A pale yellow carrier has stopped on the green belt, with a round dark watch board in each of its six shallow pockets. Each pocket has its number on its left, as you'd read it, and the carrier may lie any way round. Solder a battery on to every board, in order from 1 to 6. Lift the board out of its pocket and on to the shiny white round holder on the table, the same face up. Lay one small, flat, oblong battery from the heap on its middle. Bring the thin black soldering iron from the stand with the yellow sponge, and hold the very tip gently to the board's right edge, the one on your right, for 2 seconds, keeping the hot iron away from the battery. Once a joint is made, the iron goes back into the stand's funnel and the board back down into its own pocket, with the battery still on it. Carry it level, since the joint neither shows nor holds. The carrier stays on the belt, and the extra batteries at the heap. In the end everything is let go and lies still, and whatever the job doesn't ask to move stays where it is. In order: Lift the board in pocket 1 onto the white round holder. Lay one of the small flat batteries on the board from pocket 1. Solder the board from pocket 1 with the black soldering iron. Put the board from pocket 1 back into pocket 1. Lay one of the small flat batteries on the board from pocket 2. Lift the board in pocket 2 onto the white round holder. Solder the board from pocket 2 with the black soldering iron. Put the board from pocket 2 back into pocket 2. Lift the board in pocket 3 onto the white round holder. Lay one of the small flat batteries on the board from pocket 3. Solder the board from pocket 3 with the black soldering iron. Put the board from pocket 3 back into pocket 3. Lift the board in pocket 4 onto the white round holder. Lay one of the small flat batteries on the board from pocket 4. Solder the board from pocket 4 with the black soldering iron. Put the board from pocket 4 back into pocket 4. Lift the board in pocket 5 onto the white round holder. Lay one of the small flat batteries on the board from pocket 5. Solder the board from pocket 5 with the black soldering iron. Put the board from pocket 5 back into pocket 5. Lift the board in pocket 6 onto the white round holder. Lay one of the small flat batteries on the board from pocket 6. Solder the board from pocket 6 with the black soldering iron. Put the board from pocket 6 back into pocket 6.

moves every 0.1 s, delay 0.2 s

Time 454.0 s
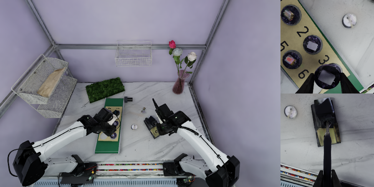C551 R535687331493597525595499531012 L454699337524592531581499441043

R496506509 L468504488500495501500
R497505508 L476506490500497502500
R497505508 L485510492499499502500
R498504507 L493511496
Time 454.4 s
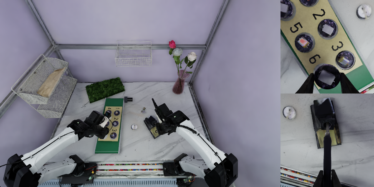C551 R534688332493597524595499531012 L442700334520592533586500448043

R498504507 L495514498500501501500
R498503507 L497511502
R498502506 L499503505
R498503506 L500502506502500499500
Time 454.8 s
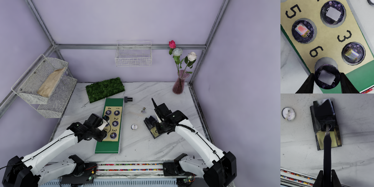C551 R534690333493597524595499531012 L439706331517594529586500449043

R498503507 L501502505
R498504507500500500490 L501505504501501500500
R498504508 L500506503
R498505507 L500504503500501500500
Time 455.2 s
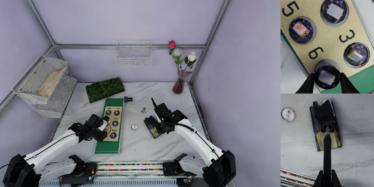C551 R534691334493597524595499531012 L439708331517594529586500449043

R498505507500500499490 L500502503
R499504505 L500499503
R499503504 L500497503
R500501502 L500497503
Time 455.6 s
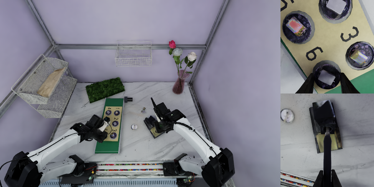C551 R533692336493597523595499531012 L439711331516595527586500449043

L499497503
L499497503
L500497502
L500497501
L500497501
